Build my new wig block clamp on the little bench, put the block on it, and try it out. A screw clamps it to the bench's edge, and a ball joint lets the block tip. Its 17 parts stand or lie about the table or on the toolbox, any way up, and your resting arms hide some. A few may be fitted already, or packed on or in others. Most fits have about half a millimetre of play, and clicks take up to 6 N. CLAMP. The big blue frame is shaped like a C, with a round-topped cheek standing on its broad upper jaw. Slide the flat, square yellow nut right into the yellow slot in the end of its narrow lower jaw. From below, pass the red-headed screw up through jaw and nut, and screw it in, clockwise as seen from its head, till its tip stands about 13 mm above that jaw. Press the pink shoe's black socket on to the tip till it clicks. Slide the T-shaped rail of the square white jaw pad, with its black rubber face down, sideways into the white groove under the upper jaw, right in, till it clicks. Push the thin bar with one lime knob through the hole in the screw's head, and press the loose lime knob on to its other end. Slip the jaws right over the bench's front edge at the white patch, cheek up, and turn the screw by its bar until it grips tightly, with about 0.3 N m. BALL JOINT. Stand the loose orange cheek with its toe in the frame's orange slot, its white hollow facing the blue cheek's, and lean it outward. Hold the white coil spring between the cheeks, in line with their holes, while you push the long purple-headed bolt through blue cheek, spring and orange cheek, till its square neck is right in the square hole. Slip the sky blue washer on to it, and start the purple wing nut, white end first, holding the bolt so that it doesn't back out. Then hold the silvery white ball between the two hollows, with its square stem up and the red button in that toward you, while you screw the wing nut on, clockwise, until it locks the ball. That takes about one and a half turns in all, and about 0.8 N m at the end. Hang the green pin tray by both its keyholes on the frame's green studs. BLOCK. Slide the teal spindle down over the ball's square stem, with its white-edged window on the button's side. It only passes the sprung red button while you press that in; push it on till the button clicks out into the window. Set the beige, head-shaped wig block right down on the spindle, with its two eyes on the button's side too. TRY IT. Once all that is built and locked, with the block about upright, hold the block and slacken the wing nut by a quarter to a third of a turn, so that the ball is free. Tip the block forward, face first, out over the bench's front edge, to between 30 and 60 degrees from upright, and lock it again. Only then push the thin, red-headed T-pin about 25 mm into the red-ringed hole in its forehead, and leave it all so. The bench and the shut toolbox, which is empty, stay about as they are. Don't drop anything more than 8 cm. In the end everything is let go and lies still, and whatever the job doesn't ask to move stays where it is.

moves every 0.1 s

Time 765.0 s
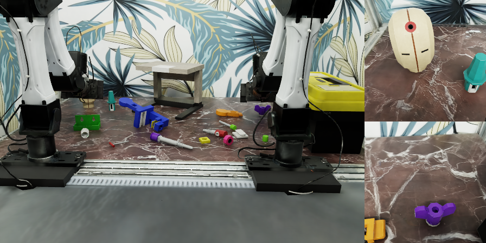C519 R572566512521540589598494480095 L409564518482534592598505517095

L513499505492503498500
L527499510484506496500
L537489512479507494500
L540483507477507494500
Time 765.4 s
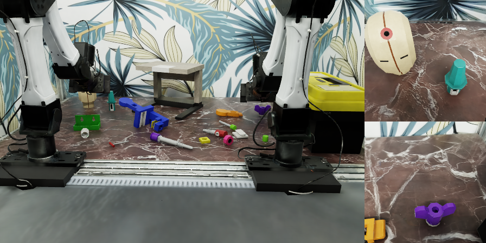C519 R572566512521540589598494480095 L417560524489543589599503511095

L526496496479505496500
L522501483476504497500
L521500475474503498500
L519491479478503498500
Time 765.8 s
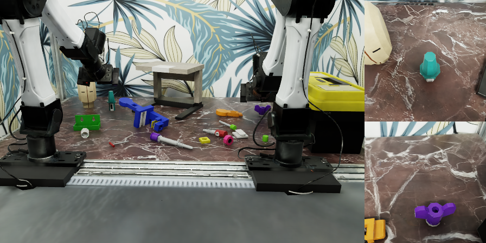C519 R572566512521540589598494480095 L426557522496560580600501505095

L519479476482503498500
L515479468480502498500
L513481465480502499500
L512479459480502500500
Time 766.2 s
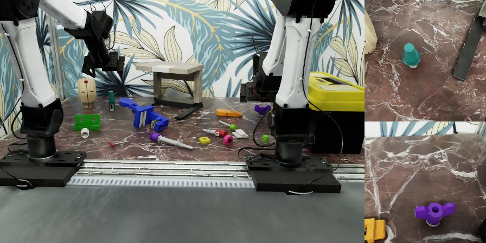C519 R572566512521540589598494480095 L432549518500570572600499501095

L507481454479501501500
L504481449478501501500
L501479448479501501500
L499477447481501502500
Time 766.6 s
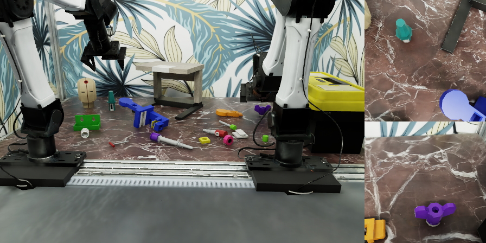C519 R572566512521540589598494480095 L436541506502582558600499498095

L498477446482501502500
L495477446483500502500
L492477445484500503500
L491478446484500503500
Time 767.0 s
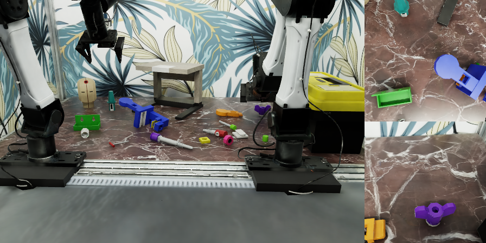C519 R572566512521540589598494480095 L437534495502588548600500497095

L491475447486500502500
L491472449488500501500
L491475455491499501500
R486499505493498503500 L491484466493499502500
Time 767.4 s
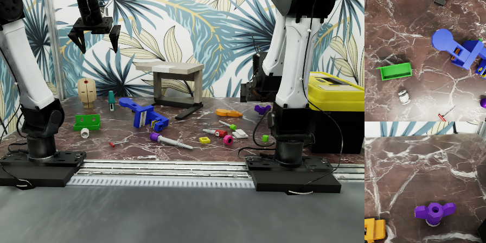C519 R572566512521540589598494480095 L436525483503591541600499496095

R472497510486495506500 L491494477494499502500
R471494511487495506500 L492499485495499502500
R468483508487496507500 L494499489497499502500
R467484500484496507500 L496498491
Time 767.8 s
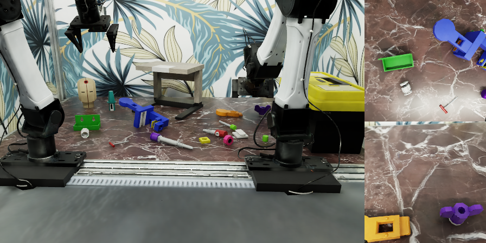C519 R562565515513553584599497487095 L435524479502593538600500496095

R469485498484497506500 L496498492
R471480492484498506500 L496497494
R472479484482498506500 L497496496
R474478481483498505500 L498496498
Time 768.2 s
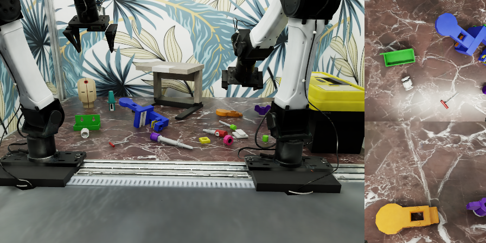C519 R553561515507564577600500491095 L434524478501593536600501496095

R476475475483498504500 L499498500
R479476467482499503500
R481477463481499502500
R484473460482500502500
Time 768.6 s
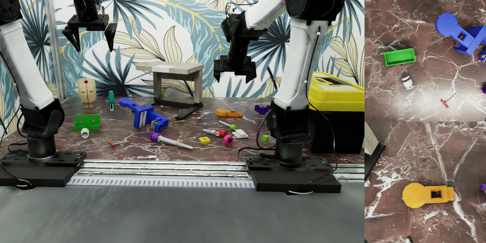C519 R545553509502575566600502494095 L434524477501593536600501496095

R488470458483500501500
R490470457485500501500
R493469455486500500500
R496470453486501500500
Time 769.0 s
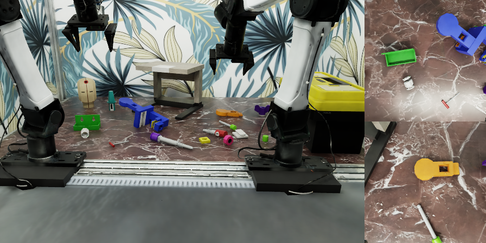C519 R539543498501584554600502496095 L434524477500593537600501497095

R499470453486501499500
R502470452487501499500
R505471452488501498500
R506474454489501498500
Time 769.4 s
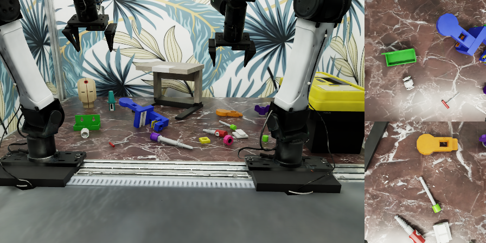C519 R538535487501590544600500497095 L434524477500593537600501497095

R506478462491501498500
R506481468493501499500
R506482473495501500500
R505481476497501500500
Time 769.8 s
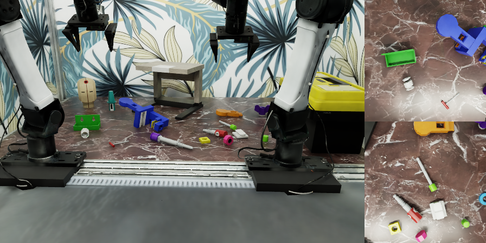C519 R539531479502593537600499497095 L434523477500593537600501497095

R504480480
R503482483
R504484485
R504485486500501501500
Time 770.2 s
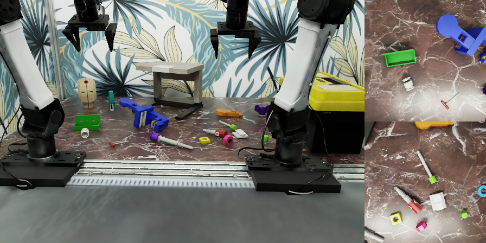C519 R539528476502593536600499497095 L434524478500593537600501497095

R504484487
R504484487
R503486488
R503488491
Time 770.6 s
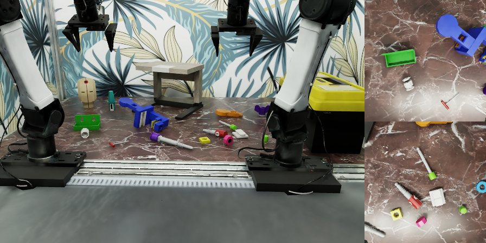C519 R539526474502594535600499497095 L434524478500593537600501497095

R503489493
R503490494
R503491495
R503491495
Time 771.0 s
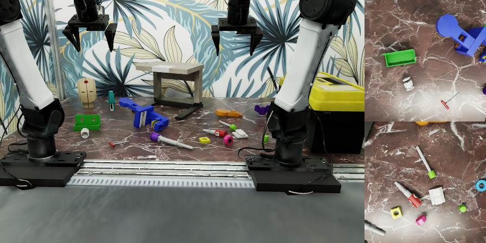C519 R539526473502594535600499496095 L434524478500593537600501497095

R502492496
R502494497
R501498498
hold
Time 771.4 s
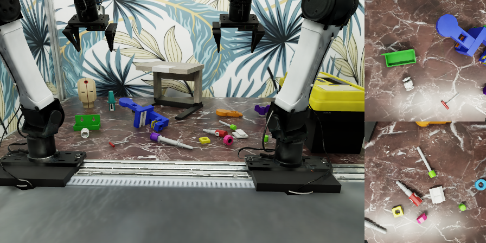C519 R539524472501593536600500496095 L434524478500593537600501497095

hold
hold
hold
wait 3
R493502507499492498460
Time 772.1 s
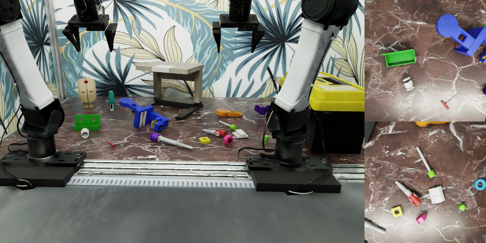C519 R539524472501593536600500496086 L434524478500593537600501497095

R486503512498485496460
R479504517498478494465
R474506519498474493484
R472507518498471493492
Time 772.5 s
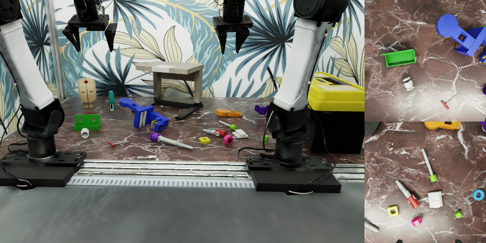C519 R535525476502594534599493513041 L434524478500593537600501497095

R472506518498470494500
R471506518498470495500
R471507518498470495500
R470508517498470495500
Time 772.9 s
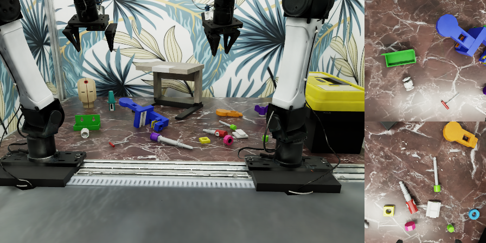C519 R528526481500595532591487539041 L434524478500593537600501497095

R469509517498469495500
R469510516499469495500
R469511516499469496500
R469512515499470496500
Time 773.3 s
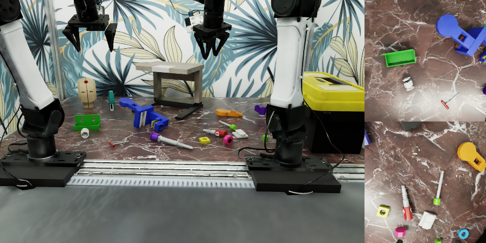C519 R521529485498595531576482562041 L434524478500593537600501497095

R468512516499470496500
R467513515499469496500
R468514514498469496500
R468515513498469496500
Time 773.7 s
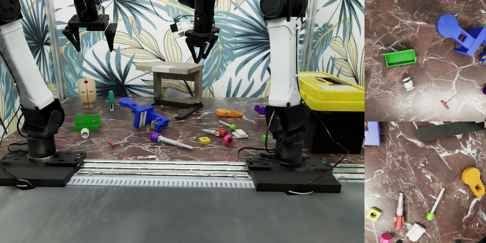C519 R513533490496596529556478580041 L434524478500593537600501497095

R468516513498469496500
R467517512499469497500
R467518511499469497500
R467519510499469497500
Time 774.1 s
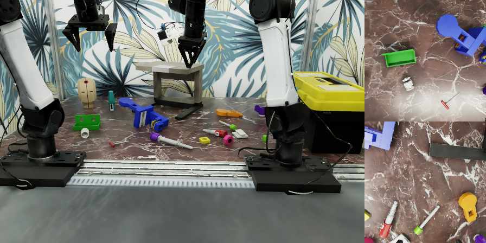C519 R506537493494596527531476592041 L434524478500593537600501497095

R467519510499469497500
R467521509498469497500
R468521508498469497500
R468522507498469497500
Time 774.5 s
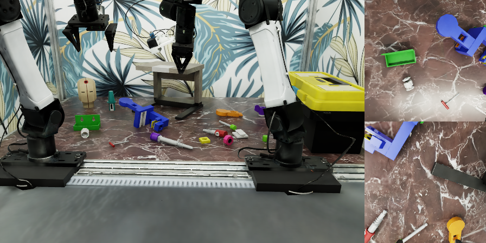C519 R498542496492597525504475597041 L434524478500593537600501497095

R468523506498469498500
R468524505498468498500
R467525505498468498500
R468526504498468498500
